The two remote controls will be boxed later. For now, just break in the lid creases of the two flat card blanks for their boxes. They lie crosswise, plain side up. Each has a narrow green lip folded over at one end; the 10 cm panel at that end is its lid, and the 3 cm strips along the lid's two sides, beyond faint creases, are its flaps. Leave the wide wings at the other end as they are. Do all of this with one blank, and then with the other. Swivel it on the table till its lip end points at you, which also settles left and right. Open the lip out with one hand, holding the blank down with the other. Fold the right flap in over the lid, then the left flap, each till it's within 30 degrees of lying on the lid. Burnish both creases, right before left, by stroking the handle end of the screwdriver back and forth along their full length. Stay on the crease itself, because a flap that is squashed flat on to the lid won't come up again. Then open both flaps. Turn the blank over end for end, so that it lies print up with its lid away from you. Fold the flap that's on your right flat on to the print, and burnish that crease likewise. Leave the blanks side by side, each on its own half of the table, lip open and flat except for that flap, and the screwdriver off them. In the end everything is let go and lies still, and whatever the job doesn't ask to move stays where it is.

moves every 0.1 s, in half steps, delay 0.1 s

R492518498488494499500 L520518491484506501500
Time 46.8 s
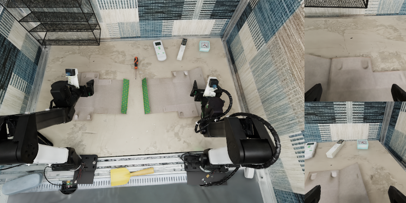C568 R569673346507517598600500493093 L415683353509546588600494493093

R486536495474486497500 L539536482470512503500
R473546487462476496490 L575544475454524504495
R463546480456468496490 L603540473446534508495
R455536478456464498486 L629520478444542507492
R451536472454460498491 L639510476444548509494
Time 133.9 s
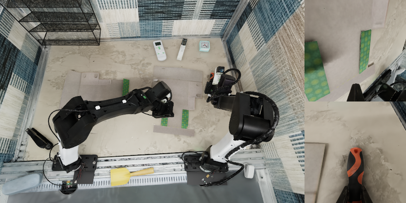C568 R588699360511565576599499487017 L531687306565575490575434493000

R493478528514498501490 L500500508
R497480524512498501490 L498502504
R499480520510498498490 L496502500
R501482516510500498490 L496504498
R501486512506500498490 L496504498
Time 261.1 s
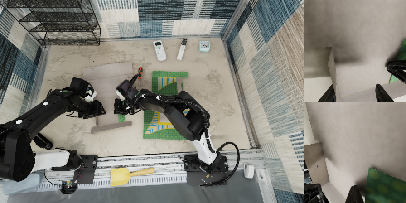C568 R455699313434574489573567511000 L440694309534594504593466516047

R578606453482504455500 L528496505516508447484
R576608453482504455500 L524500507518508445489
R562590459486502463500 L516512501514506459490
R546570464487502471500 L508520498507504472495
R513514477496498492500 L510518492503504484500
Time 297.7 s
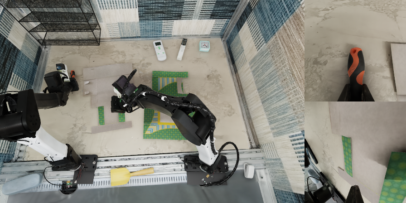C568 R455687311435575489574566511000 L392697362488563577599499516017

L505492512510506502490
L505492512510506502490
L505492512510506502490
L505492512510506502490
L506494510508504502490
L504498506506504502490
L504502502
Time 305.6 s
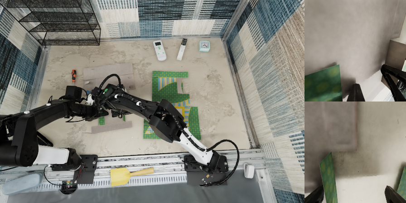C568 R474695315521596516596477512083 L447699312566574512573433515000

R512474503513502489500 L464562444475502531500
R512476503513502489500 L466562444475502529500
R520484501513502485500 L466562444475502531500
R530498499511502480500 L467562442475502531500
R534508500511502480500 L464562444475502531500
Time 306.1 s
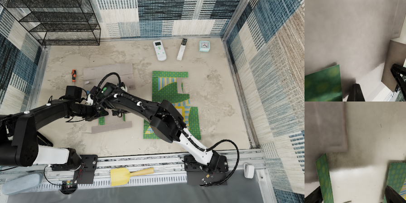C568 R477692316526594520596472509083 L447699312566574512573433515000

R532512499511502480500 L464562444475502531500
R526520499511502484500 L464562444475502531500
R520522501511500488500 L466562444475502531500
R518526499509500488500 L466562444475502531500
R516526501508500490500 L466562444475502529500
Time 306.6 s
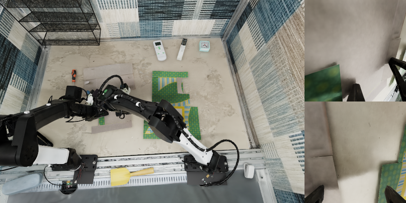C568 R481695316533592523593465506083 L447699311566574512573433515000

R514524499506500492500 L464564444475502529500
R516528497504500492500 L464564444475502529500
R514524499502500492500 L467564442475502529500
R512522501502500492500 L467564442475502529500
R516514497500500490500 L476552453481502523500
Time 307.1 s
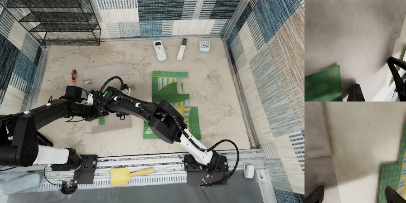C568 R481695316533591524594465505083 L447699311566574512573433514000

R520508493499498488500 L484542465485502517500
R514476497498500492500 L501510482494504504500
R508444500498500498500 L518478499503506488500
R470426501497494528492 L509466486494504496500
R432422501495490560492 L497454474488504505500
R396432491482480591473 L489450473489502514500
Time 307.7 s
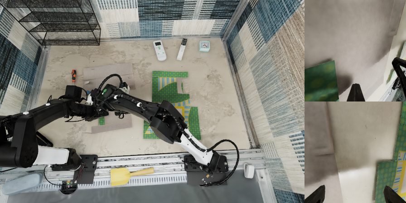C568 R478690316526594523596472506076 L447695311567573510572432515000

R364436490473474615477 L485456473489502518500
R362446490469472619465 L465480472484498539514
R368454488469470617477 L447494476481496561514
R388462487471472607467 L435508479480496579533
R402458490475474601479 L425518483480494591522
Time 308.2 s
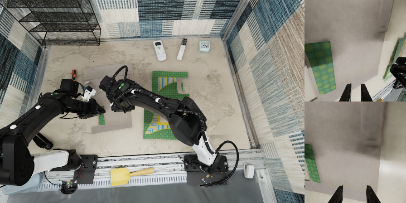C568 R465688314470595502595530512022 L443686310551586508584448517024

R428484497483482577483 L423518483482494593533
R450512500489488556494 L423512485484492591522
R470522497497492532494 L436512497488494584532
R484528491501492514500 L452510508495496574520
R482508493504494510500 L468538505495500556519
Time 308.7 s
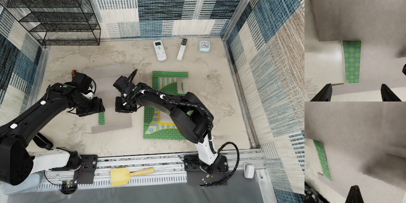C568 R462695313449586491585552509000 L437687311506600504598493518078

R480496495504494510500 L478566495494502540509
R480492497504494510500 L479570487493502526505
R480492495504494510500 L479564481491500516500
R480492497504494510500 L482534489495500512500
R480492495504494510500 L486516497498500510500
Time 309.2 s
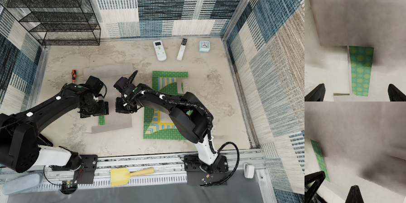C568 R462695313449586491585552509000 L436695309498600500599502517084

R480492495504494510500 L486510497498500510500
R480492495504494510500 L486510495498500510500
R482492495504494508500 L486510495498500510500
R486494493502494506500 L486510495498500510500
R492498494502494504500 L486510495498500510500
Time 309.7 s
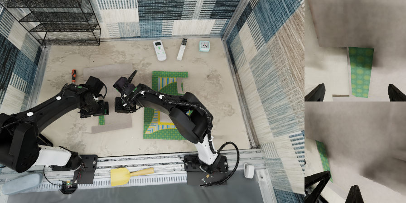C568 R460694313446584492583555511000 L436695309498600500599502517084

R498498496 L486512495498500510500
L486510495498500510500
L488510495498500508500
L492506496498500506500
L494504496
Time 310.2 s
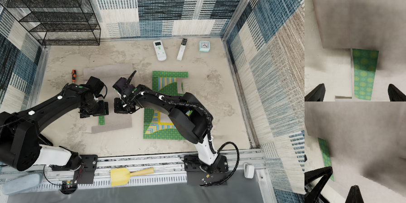C568 R460694312446583491582555513000 L435696310495600500598505517084

L496504496
L498502494
L500502496
hold
hold
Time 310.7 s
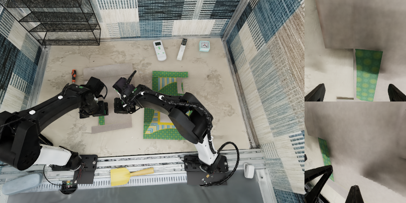C568 R460694312446583491582555513000 L434696309493600499598507517084

hold
R496512494 L502506494500502500500
R493526488 L505514488
R496534494 L500518490500502502500
R498538504 L500518498
R506550508498504496500 L496514506502500504500
R516564505494506490500 L492514504502500506500
R544582490489506475500 L480506505501498512500
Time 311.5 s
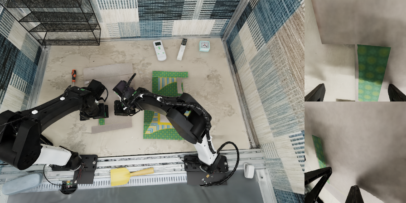C568 R459699310446583490582555514000 L434699307492600497598508516084

R571600477486508461500 L470502509501498518500
R581610472482508455500 L458502500497498524500
R594620464478508449500 L448504490495498530500
R581608470482508455500 L447506484493498530500
R571596475484508461500 L445508480493498530500
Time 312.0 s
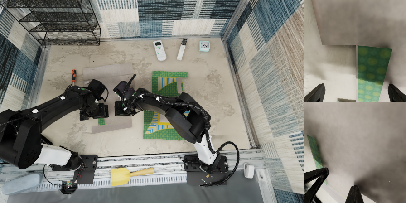C568 R459699310445583490582556514000 L434698307491600497598509516084

R569596477484508461500 L451500484495500528500
R571598475484508459500 L456494490495500526500
R571596475484508459500 L456488490495500528500
R571598475484508459500 L459484486495500526500
R571596475484508459500 L470480489495500520500
R571596475484508459500 L476474489495502516500
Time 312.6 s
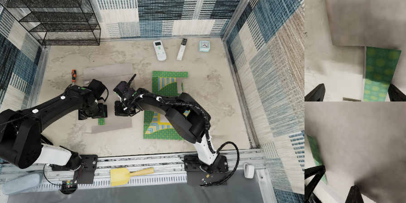C568 R459699310445583490582556514000 L432697307486599497598515516084

R571596475484508459500 L494470500500502506500
R571596475484508459500 L512470509504502496500
R571598475484508459500 L530482511507502482500
R571598475484508459500 L547492514509500468500
R571596475484508459500 L541502514509500472500
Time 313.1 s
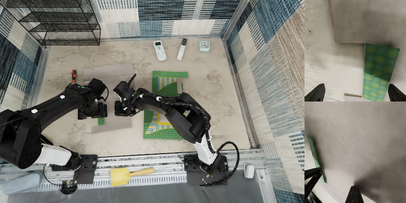C568 R459699310445583490582556514000 L433696307488599496598512516084

R571598475484508459500 L526510511509500480500
R571598475484508459500 L508514506504500492500
R571596475484508459500 L500516504504502500500
R571598475484508459500 L490514502502502506500
R571598475484508459500 L480514497499502512500
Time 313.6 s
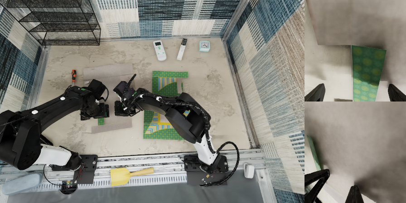C568 R459699310445583490582556514000 L435699307493600498598507516084

R571596475484508459500 L472506501499500516500
R571596475484508459500 L464500504499500522500
R571596475484508459500 L454498500497500526500
R571598475484508459500 L446494494495500532500
R571596475484508459500 L450492490495500530500
R571596475484508459500 L457488486493500526500
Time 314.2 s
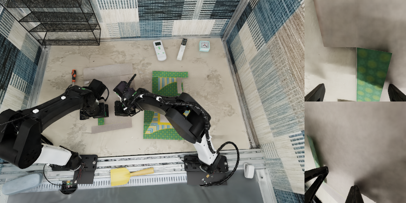C568 R459699310445583490582556514000 L433698308487599498598513516084

R571596475484508459500 L463484484493502522500
R571596475484508459500 L469478485493502520500
R571596475484508459500 L468472489493502522500
R571596475484508459500 L464466490495502526500
R573596475484508459500 L458466492497502528500
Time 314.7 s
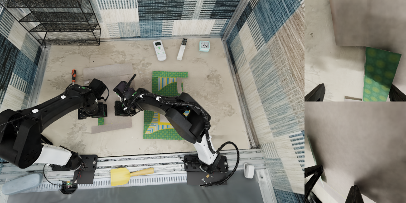C568 R459699310445583490582556514000 L431695307482598497597518515084

R573596475484508459500 L456468496497502530500
R573596475484508459500 L450474496498500534500
R573596475484508459500 L444480497498500536500
R571594475484508461500 L448496490494500534500
R571594475486508461500 L455506486493500528500
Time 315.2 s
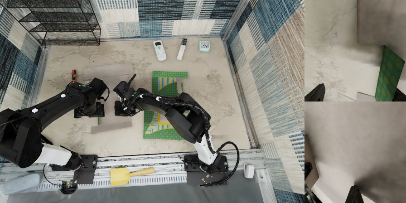C568 R459699310445583490582556514000 L424694307467594496593533515084

R571594477486508461500 L464512488495500524500
R571594477486506461500 L468516489495500520500
R571594475484508459500 L474514493497500516500
R571594475484508459500 L478514495499500512500
R571594477486508459500 L482514495500500510500
